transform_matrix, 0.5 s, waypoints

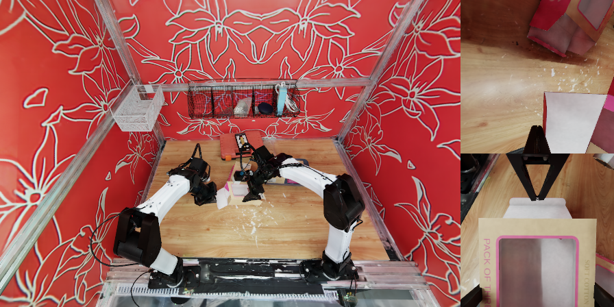R 291 18 143, -13 70 -70, 98 18 0, 90. L 268 140 116, 5 -43 -90, 17 -88 44, 0. Camera -135 55 868, 67 1 -74, -3 -100 -4
right matrix: -0.125 0.983 -0.134 0.291 0.688 0.184 0.702 0.018 0.715 -0.005 -0.700 0.143; gripper: 0.090
left matrix: 0.984 0.172 0.054 0.268 0.178 -0.883 -0.435 0.140 -0.027 0.437 -0.899 0.116; gripper: 0.000

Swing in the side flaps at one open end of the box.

right matrix: -0.125 0.983 -0.134 0.291 0.688 0.183 0.702 0.018 0.715 -0.005 -0.700 0.142; gripper: 0.086
left matrix: 0.985 0.140 0.098 0.265 0.169 -0.718 -0.675 0.142 -0.024 0.682 -0.731 0.104
